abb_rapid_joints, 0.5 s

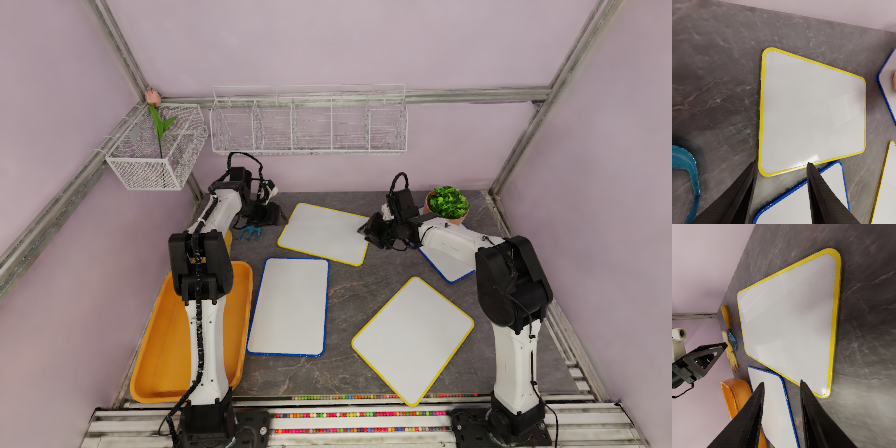R joints 22 124 90 -16 -22 55, 489 -37 92, 42 58 -70, -25 -67 -70, 34. L joints 1 141 126 -54 30 7, 551 239 80, 29 -49 -82, -26 -87 43, 48. Camera -45 56 793, 63 -1 -77, -1 -100 0
T_ROB_R: MoveAbsJ [22.1,123.5,90.4,-16.4,-22.2,55.1], vmax, fine, tool0;
T_ROB_R: g_MoveTo 33.7;
T_ROB_L: MoveAbsJ [1.1,141.2,125.6,-54.5,30.1,7.1], vmax, fine, tool0;
T_ROB_L: g_MoveTo 48.2;

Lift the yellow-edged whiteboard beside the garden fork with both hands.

T_ROB_R: MoveAbsJ [24.8,130.9,105.5,-38.6,-10.0,48.4], vmax, fine, tool0;
T_ROB_R: g_MoveTo 34.4;
T_ROB_L: MoveAbsJ [1.1,141.7,123.1,-52.0,30.2,7.2], vmax, fine, tool0;
T_ROB_L: g_MoveTo 47.9;
